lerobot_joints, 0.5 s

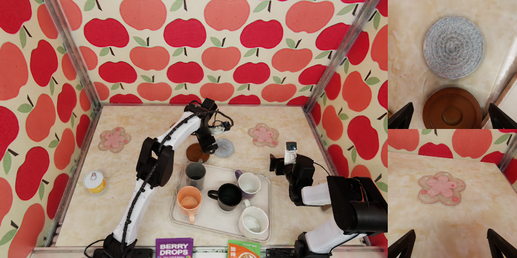R joints -3 92 19 50 -1 -7, 380 -318 73, 92 -3 -39, 1 -99 11, 92. L joints -31 142 133 -66 11 40, 445 -5 64, 11 -29 -95, -95 -30 -1, 92. Camera -129 82 879, 63 -2 -78, -1 -100 2
{"right_j1.pos": -2.7, "right_j2.pos": 91.5, "right_j3.pos": 18.8, "right_j4.pos": 49.8, "right_j5.pos": -0.7, "right_j6.pos": -6.8, "right_grip.pos": 100, "left_j1.pos": -31.2, "left_j2.pos": 142.2, "left_j3.pos": 132.5, "left_j4.pos": -65.7, "left_j5.pos": 11.2, "left_j6.pos": 39.9, "left_grip.pos": 100}

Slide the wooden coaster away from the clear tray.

{"right_j1.pos": -2.7, "right_j2.pos": 91.5, "right_j3.pos": 18.8, "right_j4.pos": 49.8, "right_j5.pos": -0.7, "right_j6.pos": -6.8, "right_grip.pos": 100, "left_j1.pos": -31.2, "left_j2.pos": 143.9, "left_j3.pos": 135.3, "left_j4.pos": -70.2, "left_j5.pos": 10.6, "left_j6.pos": 41.3, "left_grip.pos": 100}
